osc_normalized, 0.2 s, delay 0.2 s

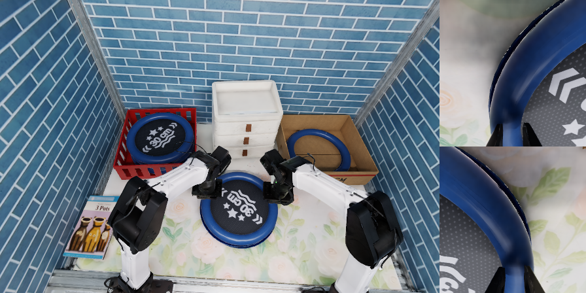R 312 -128 80, 7 0 -100, -3 -100 0, 16. L 312 116 81, 7 -1 -100, -1 -100 1, 16. Camera -76 72 885, 62 1 -79, 5 -100 3

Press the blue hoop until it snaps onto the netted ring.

[0.053, -0.050, 0.197, -0.011, -0.049, 0.010, 0.54, 0.057, -0.035, 0.117, -0.090, -0.202, 0.035, -0.28]
